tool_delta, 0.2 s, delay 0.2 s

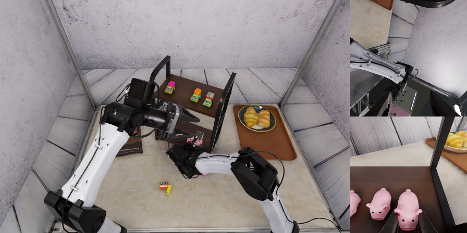R 110 815 553, 37 37 85, 91 4 -41, 23. L 51 480 390, 95 32 -2, 31 -90 31, 50. Camera 893, 0 74 67, 100 0 0

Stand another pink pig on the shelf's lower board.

R496506506497503497494 L500500500500500500501
